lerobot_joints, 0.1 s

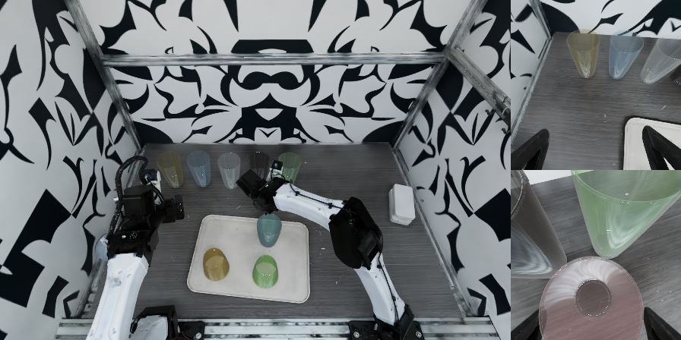R joints 47 131 107 -43 41 56, 437 -6 85, 67 -24 -70, -32 -95 1, 89. L joints 4 53 46 -26 0 -1, 315 332 218, 82 7 -57, 9 -100 0, 90. Camera -118 66 894, 63 -1 -78, 0 -100 0
{"right_j1.pos": 47.3, "right_j2.pos": 130.8, "right_j3.pos": 107.0, "right_j4.pos": -43.3, "right_j5.pos": 41.2, "right_j6.pos": 56.2, "right_grip.pos": 99, "left_j1.pos": 3.7, "left_j2.pos": 53.1, "left_j3.pos": 45.8, "left_j4.pos": -26.3, "left_j5.pos": -0.4, "left_j6.pos": -0.7, "left_grip.pos": 99}

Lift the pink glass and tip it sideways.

{"right_j1.pos": 46.0, "right_j2.pos": 133.4, "right_j3.pos": 107.5, "right_j4.pos": -39.3, "right_j5.pos": 39.4, "right_j6.pos": 54.0, "right_grip.pos": 100, "left_j1.pos": 3.7, "left_j2.pos": 53.1, "left_j3.pos": 45.8, "left_j4.pos": -26.3, "left_j5.pos": -0.4, "left_j6.pos": -0.7, "left_grip.pos": 100}
